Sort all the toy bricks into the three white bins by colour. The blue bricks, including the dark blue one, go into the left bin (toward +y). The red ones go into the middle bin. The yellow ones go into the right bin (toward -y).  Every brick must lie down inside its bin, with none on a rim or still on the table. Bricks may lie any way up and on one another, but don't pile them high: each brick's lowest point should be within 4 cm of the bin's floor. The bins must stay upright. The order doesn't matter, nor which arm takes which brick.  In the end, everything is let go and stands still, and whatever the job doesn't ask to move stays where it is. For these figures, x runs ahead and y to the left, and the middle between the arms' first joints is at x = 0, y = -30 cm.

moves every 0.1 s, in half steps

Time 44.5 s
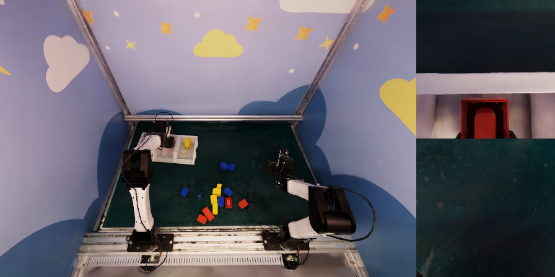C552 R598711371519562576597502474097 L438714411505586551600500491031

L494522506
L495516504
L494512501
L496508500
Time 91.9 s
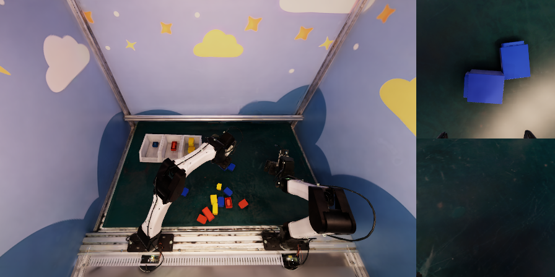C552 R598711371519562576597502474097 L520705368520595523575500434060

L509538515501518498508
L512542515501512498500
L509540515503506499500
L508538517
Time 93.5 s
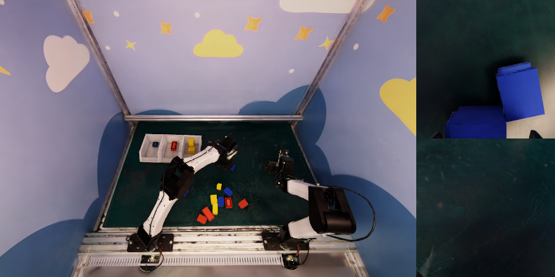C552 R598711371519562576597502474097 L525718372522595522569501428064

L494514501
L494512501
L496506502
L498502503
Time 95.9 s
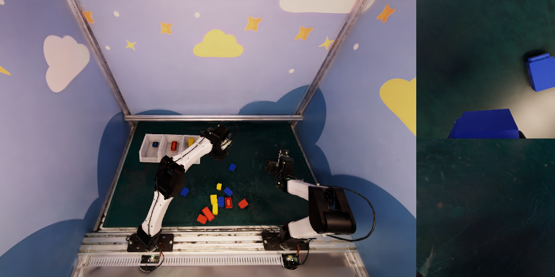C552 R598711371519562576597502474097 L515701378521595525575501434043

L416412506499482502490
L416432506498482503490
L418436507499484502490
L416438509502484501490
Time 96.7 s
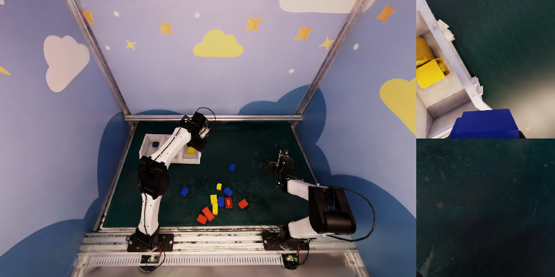C552 R598711371519562576597502474097 L487688385514595528587501451043

L414468510502488501490
L415472508502488501490
L419470508503488499490
L420472507504490498490
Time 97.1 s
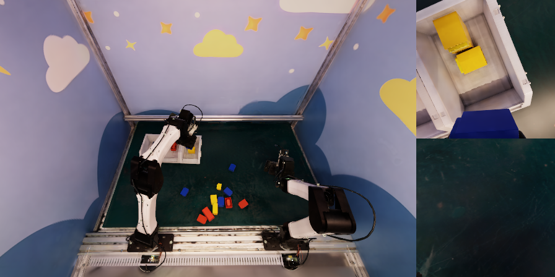C552 R598711371519562576597502474097 L472688388511595529591502459043

L419470508504490498490
L420472511507490497490
L420472514507490497490
L423472513507490497490
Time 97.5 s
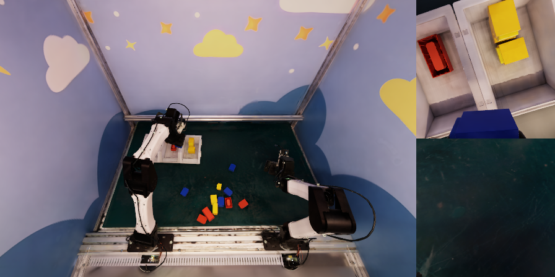C552 R598711371519562576597502474097 L457688391508595529594502467043

L426470517509490496490
L425472519509490496490
L425472522509490496490
L426476524509490496490
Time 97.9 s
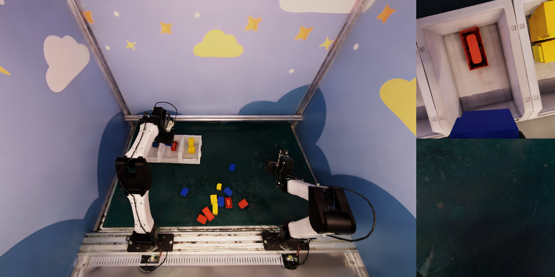C552 R598711371519562576597502474097 L443687393506595531597502475043

L425478529509490496490
L427486534509490496490
L426498539508490498490
L430518541505490496490
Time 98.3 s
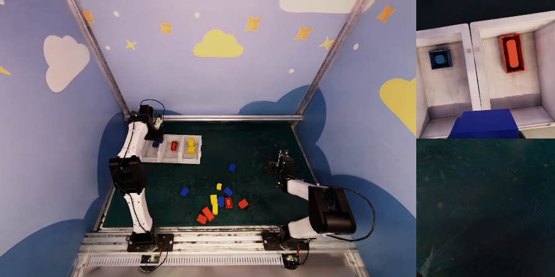C552 R598711371519562576597502474097 L429685397504594535599502484043

L433526543505490496490
L439534549505490496490
L442536551507488497490
L456546555508490498490
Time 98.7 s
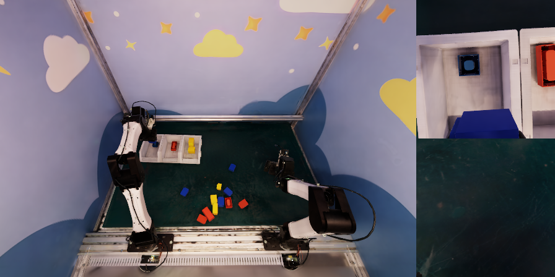C552 R598711371519562576597502474097 L417692402502594535600501491043

L468556555509490496490
L482560555509492496490
L494558551507494497490
L500554542505496496490
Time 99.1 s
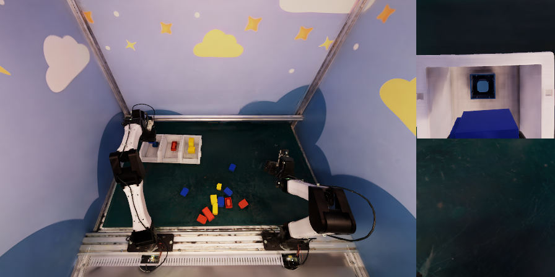C552 R598711371519562576597502474097 L414702408501593537600501495043

L503538530
L505530527
L506524525
L507528523
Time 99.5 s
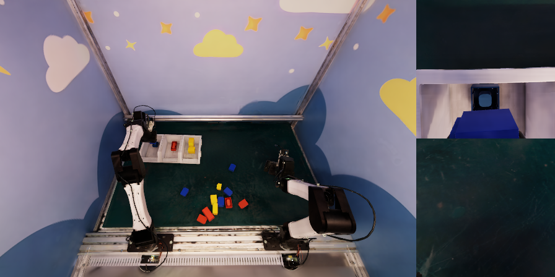C552 R598711371519562576597502474097 L413706410501592538600501495043

L509532520
L510530518
L510526518
L510526518
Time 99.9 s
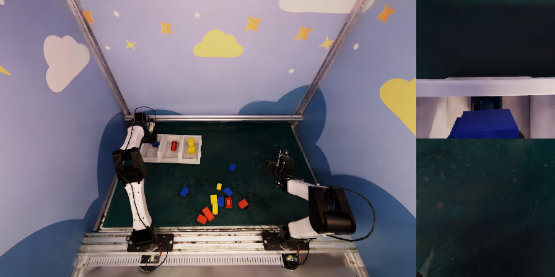C552 R598711371519562576597502474097 L413709412501592538600501495043

L510526518
L509520515
L509514513
L510508511
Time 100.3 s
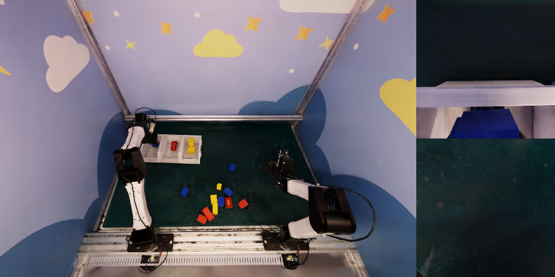C552 R598711371519562576597502474097 L413711412501592538600501496043

L510508511
L510508511
L509508508
L506506509
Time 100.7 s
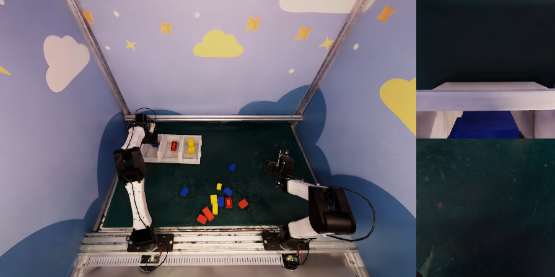C552 R598711371519562576597502474097 L413712413501593538600500496043

L505500508
L505494508
L504492505
L502494504
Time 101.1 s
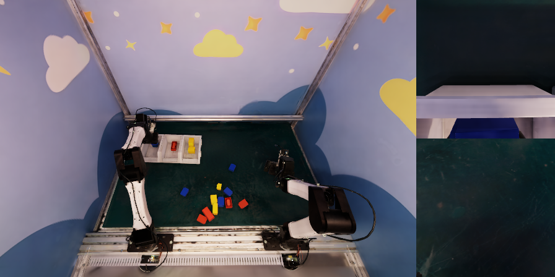C552 R598711371519562576597502474097 L413712413502592538600499497043

L502496501
hold
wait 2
L500498500501500503514
L500496500501500503509
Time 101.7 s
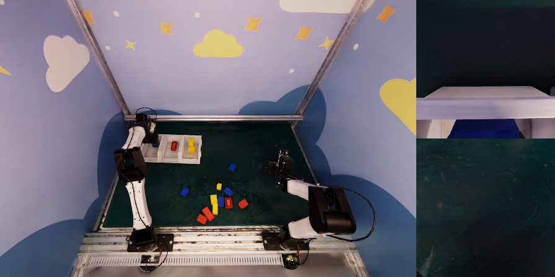C552 R598711371519562576597502474097 L414712414502592539600500496048

L499472487499500502508
L497448475
L500414455498510503500
L507378440496520507500
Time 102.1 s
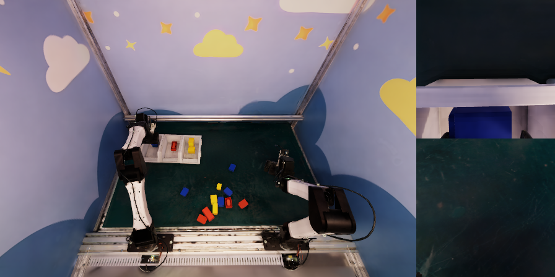C552 R598711371519562576597502474097 L414710411502593536600499495051

L520360430496532510500
L533366424496540510500
L546398418492542509500
L556428415487542509500
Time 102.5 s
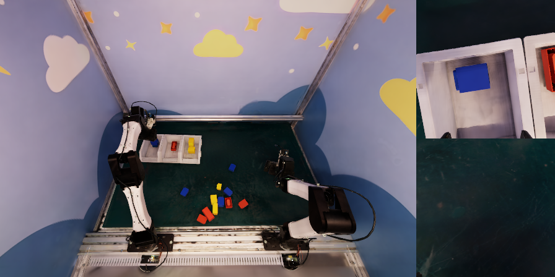C552 R598711371519562576597502474097 L418692403503593536598504479051

L566454416486542508500
L570470414486542508500
L569476416487540506500
L567476419489540507500
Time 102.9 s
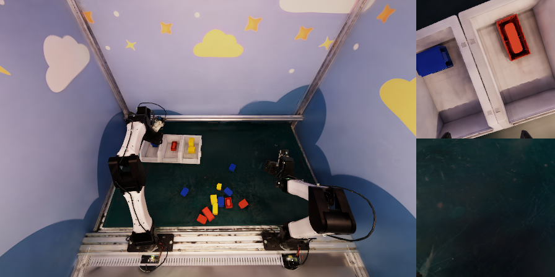C552 R598711371519562576597502474097 L429688394507595530592506460051

L568480425491540506500
L570486426491540506500
L569494428492538505500
L568496429492538505500
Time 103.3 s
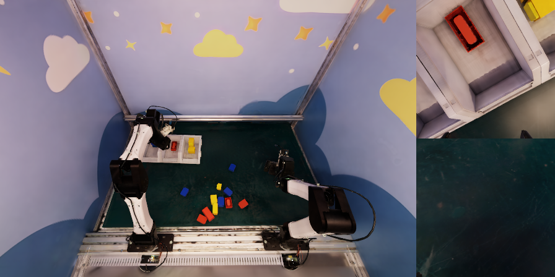C552 R598711371519562576597502474097 L441687385510596525582506443051

L567500431492538505500
L568500436493538503500
L568504436493538503500
L567506438494538501500
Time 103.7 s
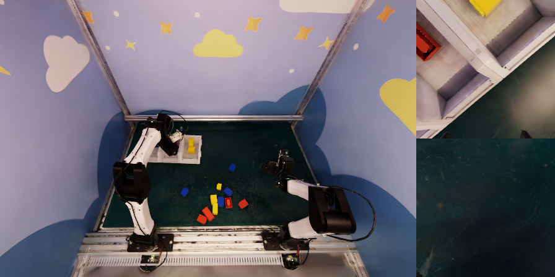C552 R598711371519562576597502474097 L453689377512597519570505428051

L567508438494538501500
L568508441497538501500
L568510444498536499500
L567512445497536498500
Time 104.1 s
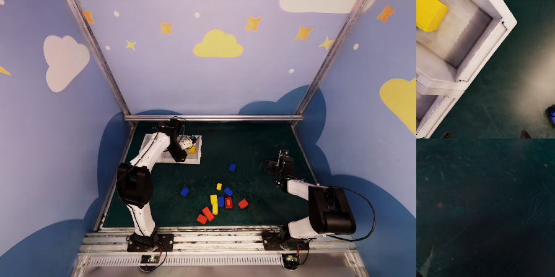C552 R598711371519562576597502474097 L465693369514598514555504416051

L566512447497538498500
L566514447497538498500
L566516444497538498500
L567514445498538496500
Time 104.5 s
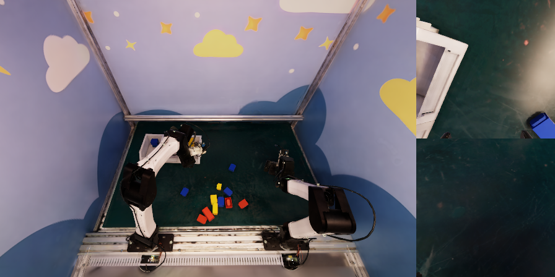C552 R598711371519562576597502474097 L477696363517598509538502407051

L566514447498536496500
L566514447499536494500
L564518446496536495500
L563520445496538495500
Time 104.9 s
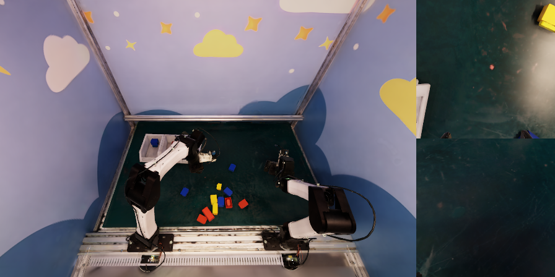C552 R598711371519562576597502474097 L489699356520598506520502402051

L564522446496538495500
L564530446493538496500
L540526459492526497500
L533532462491524499500
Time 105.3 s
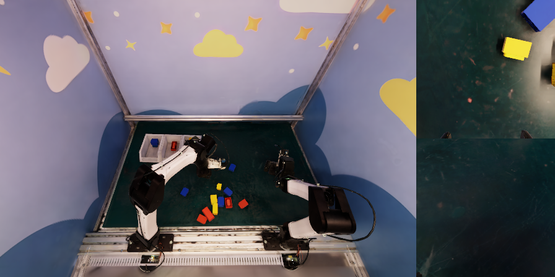C552 R598711371519562576597502474097 L501700350524597503503502400051

L531532462493522500500
L531532462493524500500
L521528466493518500500
L517528468490516501500
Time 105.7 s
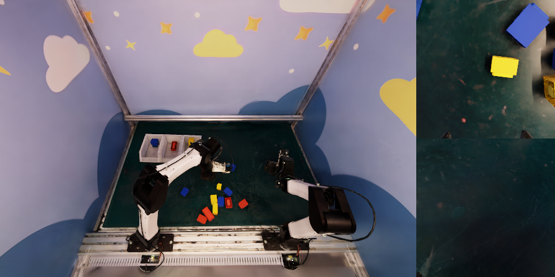C552 R598711371519562576597502474097 L506702347526597501494503400051

L513526472492514502500
L513526472492514502500
L510522476492512502500
L510520476493512500500
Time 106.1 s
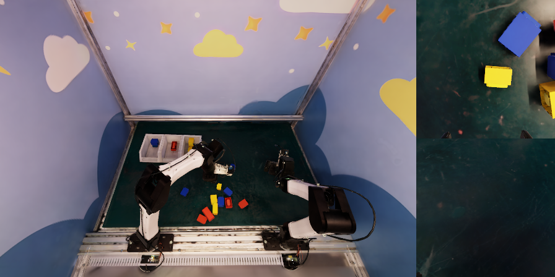C552 R598711371519562576597502474097 L509704346526597500489503401051

L508520476493512500500
L507518478493512500500
L508520476492512502500
L502520478491510504500
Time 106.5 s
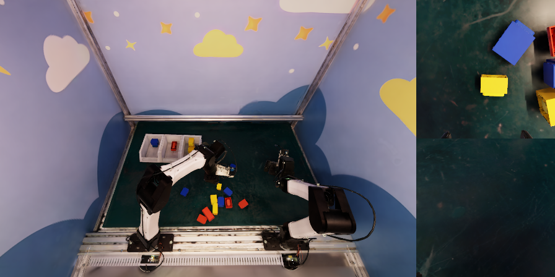C552 R598711371519562576597502474097 L511705344527596498485503401051

L499518483492506502500
L495512485493504503500
L494508487494504501500
L494510487493504503500
